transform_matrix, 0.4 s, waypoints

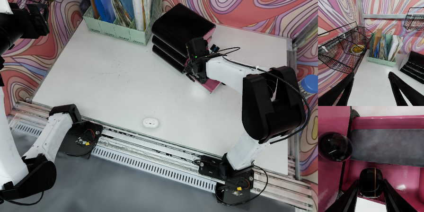R 376 -111 47, 52 -1 -86, -32 -93 -19, 47. L 198 362 387, 93 23 -27, 24 -97 0, 72. Camera -96 -66 696, 38 10 -92, 28 -96 0
right matrix: 0.792 -0.323 0.518 0.376 -0.373 -0.928 -0.006 -0.111 0.483 -0.188 -0.855 0.047; gripper: 0.047
left matrix: 0.265 0.242 0.934 0.198 0.069 -0.970 0.232 0.362 0.962 0.003 -0.273 0.387; gripper: 0.072

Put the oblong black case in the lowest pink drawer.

right matrix: 0.769 -0.335 0.545 0.384 -0.379 -0.925 -0.033 -0.113 0.515 -0.181 -0.838 0.043; gripper: 0.023
left matrix: 0.266 0.244 0.933 0.198 0.070 -0.970 0.233 0.362 0.961 0.004 -0.275 0.387
